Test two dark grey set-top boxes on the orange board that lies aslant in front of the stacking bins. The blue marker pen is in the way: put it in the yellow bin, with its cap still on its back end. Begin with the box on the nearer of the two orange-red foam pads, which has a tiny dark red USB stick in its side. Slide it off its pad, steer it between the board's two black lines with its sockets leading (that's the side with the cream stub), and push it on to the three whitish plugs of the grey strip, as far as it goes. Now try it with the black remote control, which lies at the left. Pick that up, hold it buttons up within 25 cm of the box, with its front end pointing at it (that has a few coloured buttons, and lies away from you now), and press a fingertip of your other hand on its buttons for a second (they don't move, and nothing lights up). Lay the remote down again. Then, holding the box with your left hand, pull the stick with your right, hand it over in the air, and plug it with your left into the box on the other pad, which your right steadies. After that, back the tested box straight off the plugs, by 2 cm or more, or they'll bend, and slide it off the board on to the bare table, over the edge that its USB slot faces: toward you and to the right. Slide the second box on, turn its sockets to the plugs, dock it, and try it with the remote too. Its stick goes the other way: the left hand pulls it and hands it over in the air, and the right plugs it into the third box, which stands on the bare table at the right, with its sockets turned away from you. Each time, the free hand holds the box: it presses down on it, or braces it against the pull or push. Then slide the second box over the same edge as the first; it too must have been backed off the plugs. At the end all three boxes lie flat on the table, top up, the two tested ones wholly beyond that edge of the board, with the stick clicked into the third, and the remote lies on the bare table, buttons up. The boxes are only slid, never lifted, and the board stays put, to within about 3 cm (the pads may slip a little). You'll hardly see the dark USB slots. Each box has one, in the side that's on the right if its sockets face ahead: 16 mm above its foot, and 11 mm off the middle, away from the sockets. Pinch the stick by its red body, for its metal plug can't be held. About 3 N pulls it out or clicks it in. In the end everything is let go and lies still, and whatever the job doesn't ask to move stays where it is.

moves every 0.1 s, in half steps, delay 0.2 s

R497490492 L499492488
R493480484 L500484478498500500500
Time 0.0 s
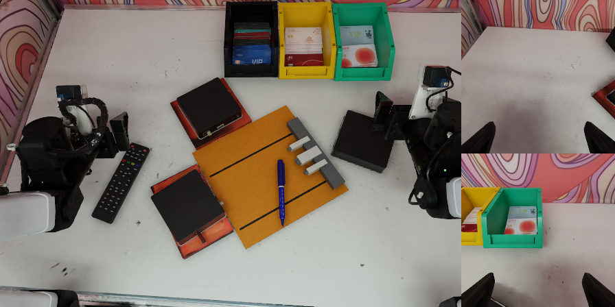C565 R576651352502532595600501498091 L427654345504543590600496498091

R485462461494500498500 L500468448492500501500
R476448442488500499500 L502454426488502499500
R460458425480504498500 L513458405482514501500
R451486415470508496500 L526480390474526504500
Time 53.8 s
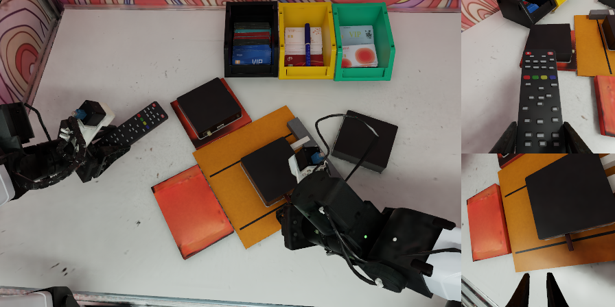C565 R519654292460580544591529531021 L438655332561555557563509423045

R530444520551484480500 L486612449464484507490
R514442525543490491500 L488606445464484507490
R494440533535496505500 L488596443464484507490
R478438534529500514500 L489592441464484507490
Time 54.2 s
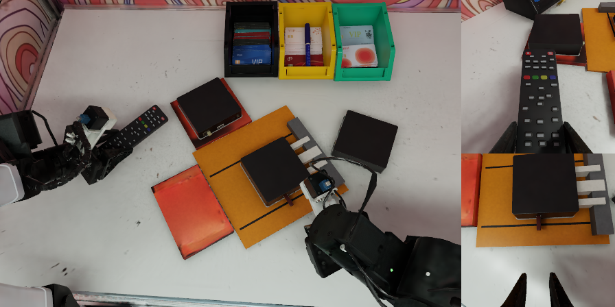C565 R530655288472581552588500547025 L438660333561554558564509424045

R469438534526502520500 L489588439462486507490
R465436535524502524500 L489588439460486507490
R463436535522504526500 L489590437460486505490
R462438533522504526500 L489590437460486505490
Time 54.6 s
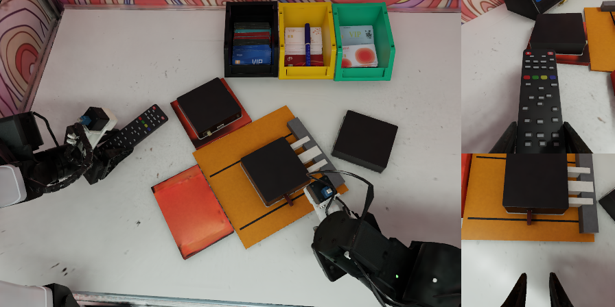C565 R532655288475580554587494550025 L438661334561554559565510424045

R460440533520504527500 L490582443462486507490
R462446529516504525500 L487560459471488508490
R466456523514502521500 L484536477481490511490
R471464518509502517500 L485524489489492511490
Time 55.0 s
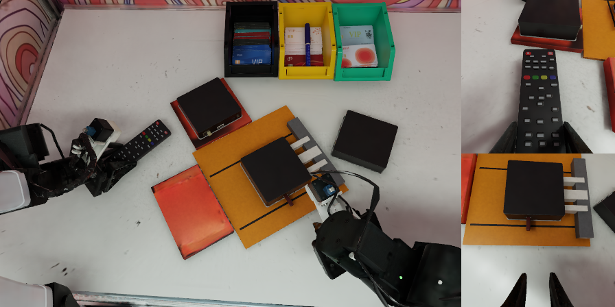C565 R531652290472576558587495549025 L438669327560560553566499425045

R481476511507500514500 L489516493493494509490
R488488505503500508500 L494510496496496506490
R494496502 L494508498498496504490
L494508498498496504490
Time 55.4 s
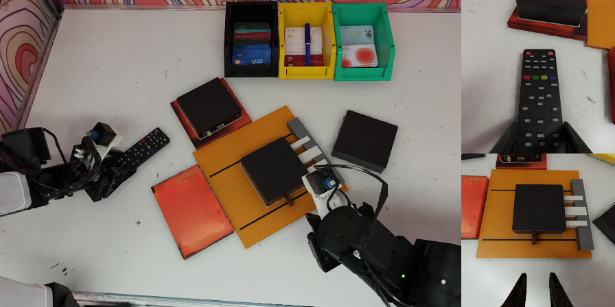C565 R527648292467571562588499548025 L437671326558563552568498427045

L494506498498496504490
R500504498 L494506498496496504490
L496506498
R500504498 L496504498
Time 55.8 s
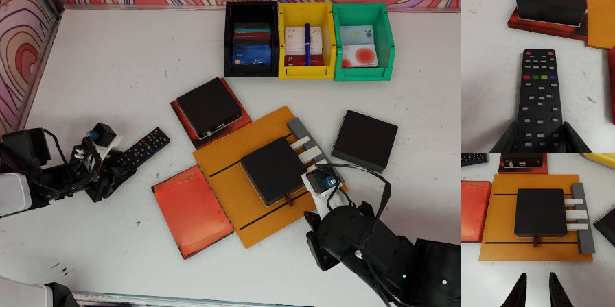C565 R527647293467571562588499548025 L437671326558563552568499427045

L496504498
L496504498
L496506498
L498506498
L498506496
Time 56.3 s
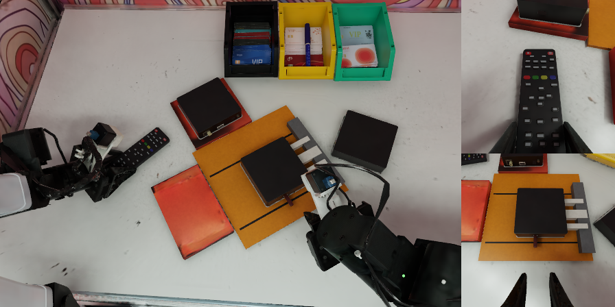C565 R527648293467571562588499548025 L437671326557563553568499427045

L498504498
L498504498
L498504498
L498504498498500500528
L498504498498500500528
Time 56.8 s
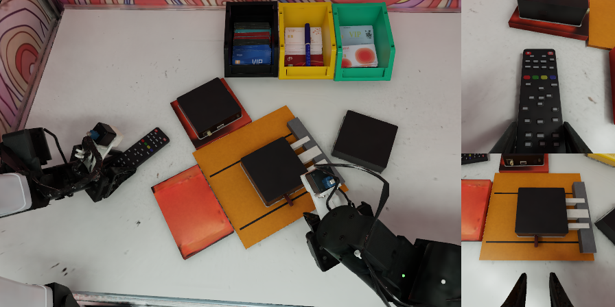C565 R527648292466571562588499548025 L437671326557563553569499427045

L500502498500500500520
L502502498
L502502498
L504502496
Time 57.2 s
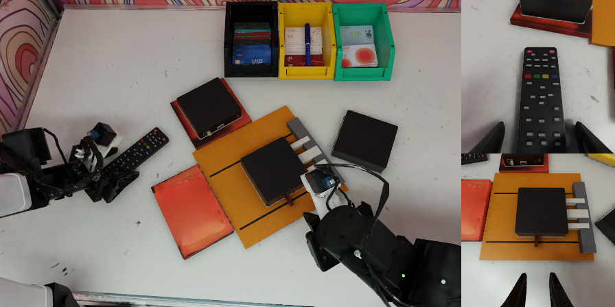C565 R527648292466571562588499548025 L436671326555565553569500428071

R500504500 L504488494498502496500
R500508502 L505474492496502496500
R500510502 L510436493496502494500
R498512504 L518402501499502492500
R496514506 L551396512491480489491
R496518506 L582404520483458485491
